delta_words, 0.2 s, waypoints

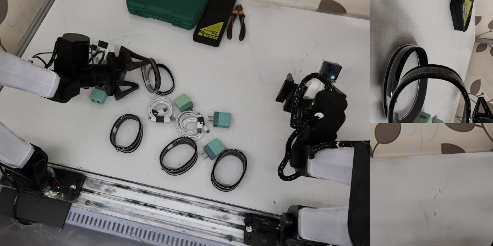R 307 591 389, 26 26 93, 96 3 -28, 93. L -128 637 451, 81 46 36, 41 -89 22, 92. Camera 698, 0 90 43, 100 0 0

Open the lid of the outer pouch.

R right 0 L left 6 up 19 near 11 tipnear 1 cw 1 tipleft 4 open 1
